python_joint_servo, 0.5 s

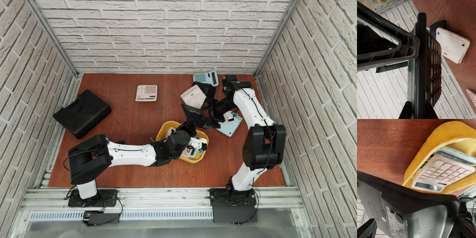R joints 4 98 83 -71 -36 92, 314 -182 171, -1 59 -81, -100 -4 -2, 92. L joints -68 107 60 30 -42 105, 288 -121 189, 88 -42 -22, 1 47 -88, 14. Camera -122 -48 911, 50 -2 -86, -1 -100 2
right.servo_j([0.073, 1.709, 1.443, -1.247, -0.629, 1.606])
right.gripper.move(0.092)
left.servo_j([-1.187, 1.864, 1.051, 0.532, -0.725, 1.826])
left.gripper.move(0.014)

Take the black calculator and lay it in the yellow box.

right.servo_j([0.091, 1.724, 1.743, -1.339, -0.524, 1.648])
right.gripper.move(0.093)
left.servo_j([-1.180, 1.771, 1.178, 0.096, -0.705, 1.346])
left.gripper.move(0.000)
